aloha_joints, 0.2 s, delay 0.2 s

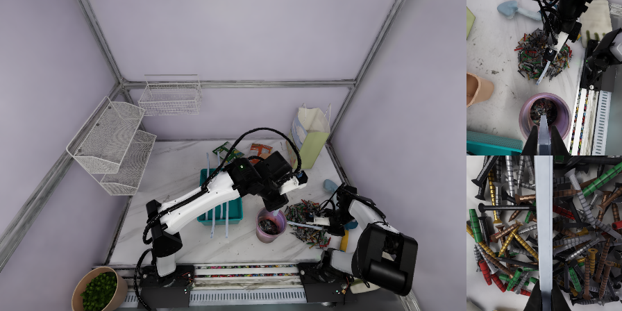R joints -24 72 35 -55 -6 -103, 159 -345 37, 1 13 -99, 98 -18 -1, 9. L joints -65 105 118 -69 9 10, 170 -113 291, 9 -56 -83, -98 -21 3, 9. Camera -127 53 877, 65 -1 -76, -2 -100 0
[-1.129, 1.835, 2.061, -1.203, 0.150, 0.170, 0.10, -0.422, 1.255, 0.619, -0.966, -0.113, -1.803, 0.10]

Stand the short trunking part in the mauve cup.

[-1.131, 1.834, 2.019, -1.151, 0.150, 0.166, 0.07, -0.421, 1.255, 0.619, -0.967, -0.118, -1.803, 0.22]
